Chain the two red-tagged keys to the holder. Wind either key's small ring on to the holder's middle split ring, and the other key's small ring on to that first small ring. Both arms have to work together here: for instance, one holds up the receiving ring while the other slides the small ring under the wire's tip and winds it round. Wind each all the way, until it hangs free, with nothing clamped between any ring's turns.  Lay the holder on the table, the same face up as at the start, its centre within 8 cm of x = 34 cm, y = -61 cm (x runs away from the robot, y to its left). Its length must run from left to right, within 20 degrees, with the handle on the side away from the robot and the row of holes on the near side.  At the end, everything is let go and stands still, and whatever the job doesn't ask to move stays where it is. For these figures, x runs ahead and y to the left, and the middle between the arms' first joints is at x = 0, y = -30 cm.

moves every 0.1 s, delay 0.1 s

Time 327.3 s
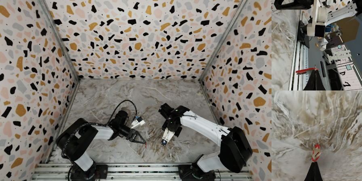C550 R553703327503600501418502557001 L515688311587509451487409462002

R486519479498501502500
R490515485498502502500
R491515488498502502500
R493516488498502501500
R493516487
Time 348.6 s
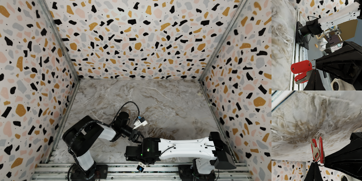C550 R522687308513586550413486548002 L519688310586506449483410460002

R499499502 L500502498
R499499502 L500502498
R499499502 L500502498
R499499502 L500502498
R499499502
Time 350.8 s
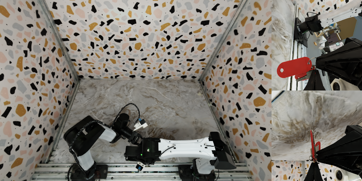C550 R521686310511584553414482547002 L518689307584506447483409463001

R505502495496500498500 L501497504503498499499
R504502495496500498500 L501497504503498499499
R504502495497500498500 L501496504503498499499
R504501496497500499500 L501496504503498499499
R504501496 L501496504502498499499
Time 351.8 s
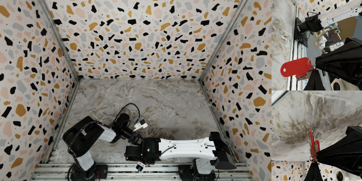C550 R521686309511584552414482547002 L518689307585506447483409462001

R502501498 L501498503
R502502499 L500499502
R501502498
R501502498
R501502498
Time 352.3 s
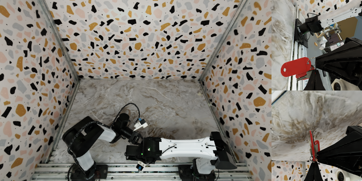C550 R522686309511585552414482548002 L519689307585507448483409461001

R501502498
R501502498
R501502498
R501502498
R501502498
R501502498
R501502498 L498501501
R501502499 L497501501
R501502498 L496502501
R501502498 L495502502
R502502498 L494501503
R501502498 L494501502
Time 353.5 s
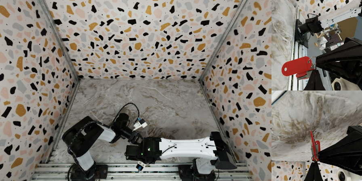C550 R522687309512586550414483548002 L518689309586506449483410460001

R499499503 L495501498
R499496507505500499500 L497503494497504502499
R499496508506500499500 L498503494495504503499
R499496508505500499500 L498504493494505503499
R499497507505500500500 L498503493494505503499
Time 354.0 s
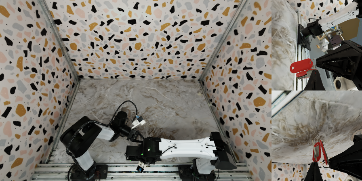C550 R522688307512587548414485549002 L517687312587506452482413455001

R499497505504500500500 L498504492494505503499
R499498503 L498504491493505503499
R499499502 L498504489493505503499
L498504489493505504499
L497505489493505504499
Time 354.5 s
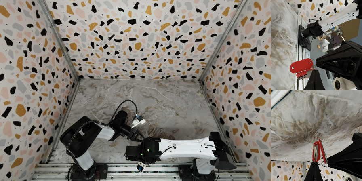C550 R522687309512585551414484548002 L517687313588507452481413454001

L497505489492505504499
L498504490493505503499
L498502491495504502499
L499502494496503502499
L499502496497502502499
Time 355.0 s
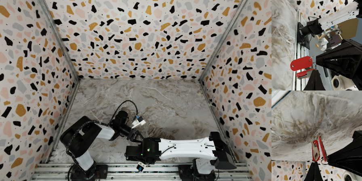C550 R522687309512585551414484548002 L516688311586506450482411458001

L500501498
hold
hold
hold
hold
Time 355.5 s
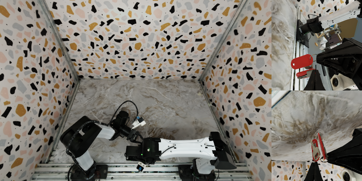C550 R522687309512585551414484548002 L516689310585507448483409461001

hold
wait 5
L501500500
L502500500
L502500500
L503500501
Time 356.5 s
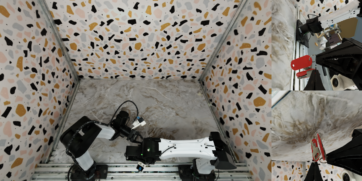C550 R522687309512585551414484548002 L516688310585506448482410460001

L503501501
L504501501
L504502501
L504504501
L505505501
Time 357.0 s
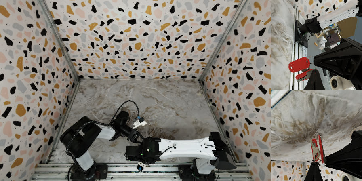C550 R522687309512585551414484548002 L517687310585506447481411459001

L505506500
L505507500498498502500
R498499500 L504507500498498502500
R497499500 L503507500498498502499
R496500500 L502508500498498502500
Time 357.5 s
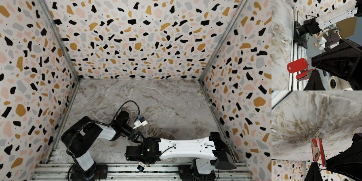C550 R523687309514585551413485548002 L518686310585505447480411459001

R497500500 L502509500498498503500
R497499500 L502510499498498503500
R497499500 L502510499497498503499
R497499500 L502510499498498503500
R497499501 L501509500498498503500
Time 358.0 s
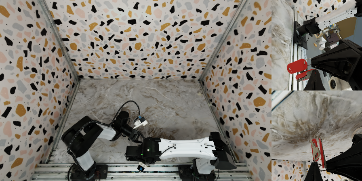C550 R523687308514585550414486548002 L519686310585505447480411459001

R497499502 L500505500498498502500
R497499502 L500504500
R497499502 L500503499
R498499502
R500499502 L500498500
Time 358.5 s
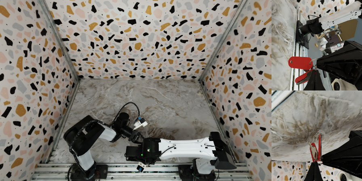C550 R522687308513586550414485548002 L519689309586506449483409461001

R500499502 L500498500
R500499502 L500498500
R500499502 L500498500
R500499502 L500498500
hold
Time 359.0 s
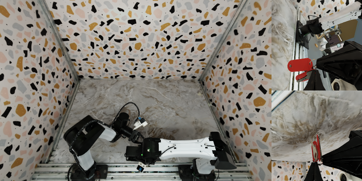C550 R522687308513585550414485548002 L519689310586506449484409461001

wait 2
R502500499
R505500498
R518502503495501498500
R531504508490502495500
R540507514486502495500
R547511517484502492500 L499499499
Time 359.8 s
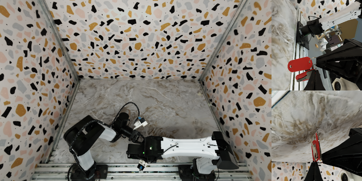C550 R525686313511587549416482551002 L519688309586506449483410460001

R550517514482500490500 L498499500
R547519510480497491500 L498499502
R544519509480496493500 L499499502
R542519508480495495500
R539521507480494497500
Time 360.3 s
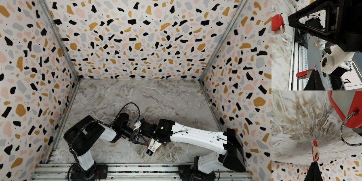C550 R538689324516591539418490557002 L519688309585506448482410461001

R537523507480494498500
R534525506479493500500
R531527505479492502500
R523531497479491505500
R515534489479491507500
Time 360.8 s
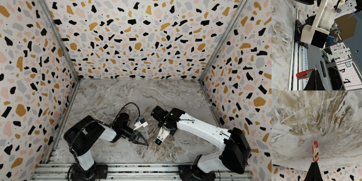C550 R552695336516595527419496559002 L519688309585506448482410461001

R502531475482491506500
R493526466485493505500
R489524459487495503500
R489523456487496501500
R492523457488499500500
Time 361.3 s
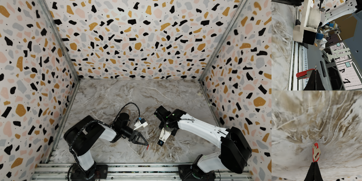C550 R551703334509597521415496553002 L519688309585506448483409461001

R496523460489501500500
R501521466489502499500
R504521468489502499500
R505521470489502498500
R506521469488501498500
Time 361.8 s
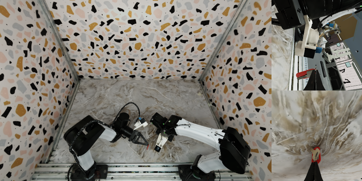C550 R546708328506597522415494552002 L519688309585506448483410461001

R507518472488501498500
R509518473488501497500
R509518473488501497500
R509520471488500496500
R510518472488500496500
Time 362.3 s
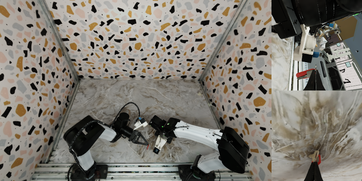C550 R545710327505597522415493553002 L519688309585506448482410461001

R511518474488500496500
R511518476488500496500
R512517476488500496500
R513515475488500496500
R513513475488500496500
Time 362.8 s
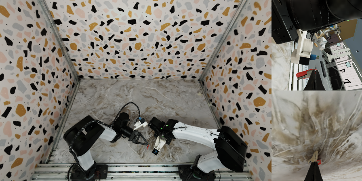C550 R544712327505597522415493553002 L519688309585506448482410461001

R513512475488500496500
R513512475488500496500
R513512475488500496500
R512510477489500496500
R513510479490500496500
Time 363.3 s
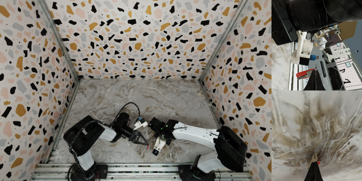C550 R544713325505598520415494553002 L519688309585506448482410461001

R511507483492500496500
R506503489494500498500
R502501495497500499500
hold
hold
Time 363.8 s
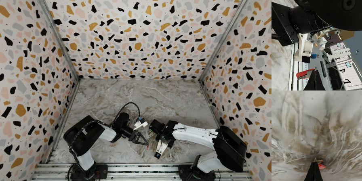C550 R547716320509599511415501553002 L519688309585506448482410461001

hold
R499499502
R499499501
R499499501
R499499501
hold
R499499501
hold
R499499502
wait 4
R499500501
R499501501
R499502501
R499503501
R499504501
R499505501
R500505500
R500506500
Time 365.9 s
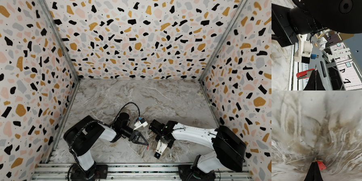C550 R547716320508599511415501553002 L519688309585506448482410461001

R501506499
R502507499
R503508498
R503508498
R504508497
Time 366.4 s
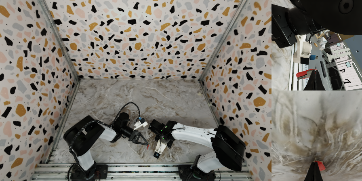C550 R546716321507599512415500553002 L519688309585506448482410461001

R500500500500500500500
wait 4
R500501500
R500502500500500500514
R500502500500500500506
R500502500
hold
R499502501497500502500
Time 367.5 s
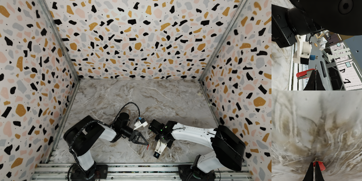C550 R546717321507599512415500553005 L519688309585506448482410461001

R499502501494500503500
R498501501491500505500
R498499501488499508500
R497498500486498509500
R498498498484497509500
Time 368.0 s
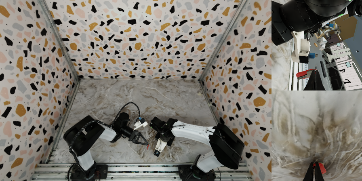C550 R546717322502600503417500555005 L519688309585506448482410461001

R498498496484497509500
R498498495483497510500
R498497494485497509500
R497497494486496509500
R497497493490496507500
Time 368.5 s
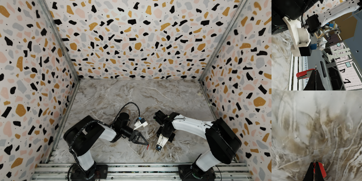C550 R546717323493599487416501555005 L519688309585506448482410461001

R498497493493497505500
R499497493495498503500
R499497495496499502500
R500497496496499501500
R500497496497500501500
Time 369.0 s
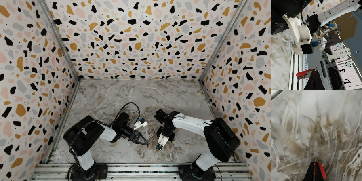C550 R545717322490598483415500553005 L519688309585506448482410461001

R500498497
R501499497
hold
hold
hold
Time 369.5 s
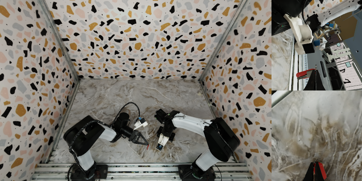C550 R545717321489598481415501553005 L519688309585506448482410461002

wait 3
R499500501
R498500501502500499500
R497500501
R496500501503500498500
R495500503504500498500
R494500503505500497500
R496500505505500498500
R497499506505501498500
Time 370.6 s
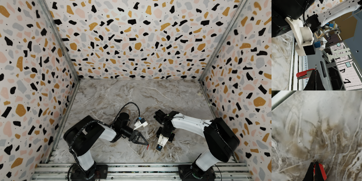C550 R545717320491598481415502552005 L519688309585506448482410461002

R497499506504501499500
R497499506504501499500
R497499506504500500500
R497499505504500500500
R498499504
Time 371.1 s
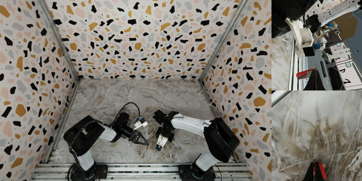C550 R544717321492598483415502553005 L519688309585506448482410461002

R498499503
R499499502
hold
hold
hold
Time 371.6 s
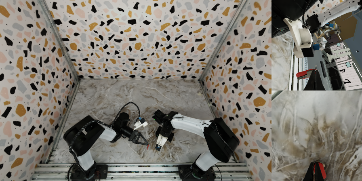C550 R544717322492599485415501553005 L519688309585506448482410461002

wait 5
R500500499501501504500
R500501499503501507500
R500502498506502512500
R501504496507501516500
R500505497508502520500
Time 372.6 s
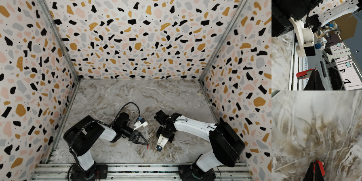C550 R544716322485599491416492553005 L519688309585506448482410461002

R497504500509502522500
R493504502510501524500
R491503503511501525500
R491501504511500523500
R490499505511500522500
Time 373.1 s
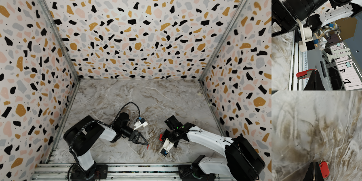C550 R546717320462592504424466555005 L519688309585506448482410461002

R490498506509499519500
R491498505507499516500
R492498504505498511500
R493498503503498508500
R494499502502498505500
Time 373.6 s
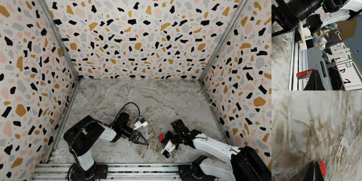C550 R544717321447584513431448551005 L519688309585506448482410461002

R496501501501499504500
R497502500501499503500
R498502499
hold
hold
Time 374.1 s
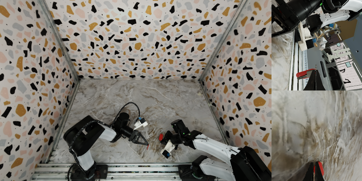C550 R544717321445582514432446550005 L519688309585506448482410461002

hold
hold
R501502499
R501502499
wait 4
R500500501501504504508
R500500502504507507508
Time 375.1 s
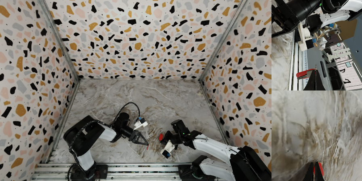C550 R543717321444582514433445550006 L519688309585506448482410461002

R499499503506511510505
R497495507507512513500
R495495508505510510500
R494496508503507506500
R495496507501504503500
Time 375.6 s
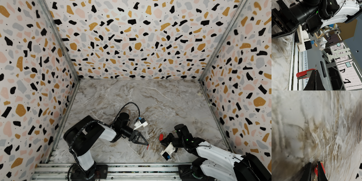C550 R544718321437574525444435552012 L519688309585506448482410461002

R497497507501503502500
R497497506
R498497504
R498497503
R498497504
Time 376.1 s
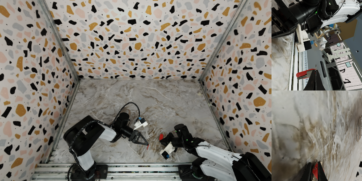C550 R543718322437573526446435553012 L519688309585506448482410461002

R499497504
R499497503
R499498502
R499498502
R499498502
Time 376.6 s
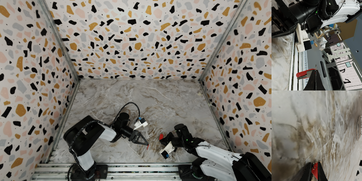C550 R543718322437573527447435554012 L519688309585506448482410461002

R499498501
R499498501
R499498501
hold
hold
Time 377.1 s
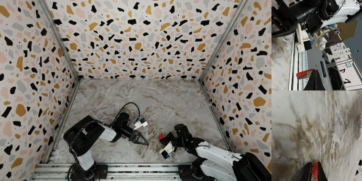C550 R543718323437573527447434554012 L519688309585506448482410461002

R500499500
R500498499
R500498499
hold
R500501498
R501502498
R501502498
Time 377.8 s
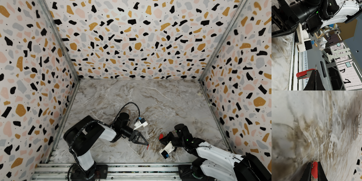C550 R543717323436572528447433552012 L519688309585506448482410461002

R501502499
hold
hold
hold
hold
R500500500500500500495
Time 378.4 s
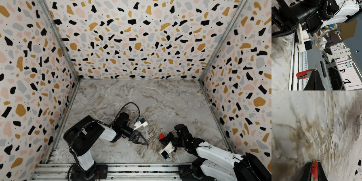C550 R543717322437573527447434553012 L519688309585506448482410461002

R500499500500500500495
R500499500500500500495
hold
hold
hold
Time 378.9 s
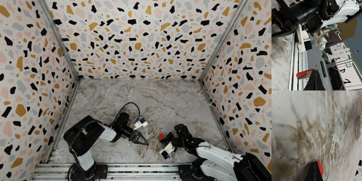C550 R543717322437573527447434553002 L519688309585506448482410461002

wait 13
R500497501
R500494501
R499482498496501493500
R499472494490502485500
R498466487488503479500
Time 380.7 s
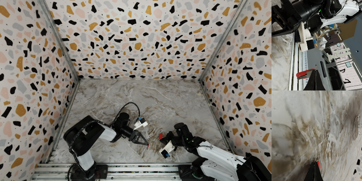C550 R541713323438574527446435553002 L519688309585506448482410461002

R503473480486506473500
R508487469485507468500
R511494467487509464500
R510494468493509464500
R509492472499509464500
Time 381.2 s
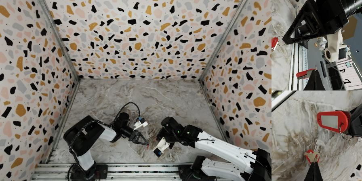C550 R532695316462591519429458557002 L519688309585506448482410461002

R508492476505509465500
R507492480510508466500
R507494487513506470500
R509496494515505474500
R511497499515504478500
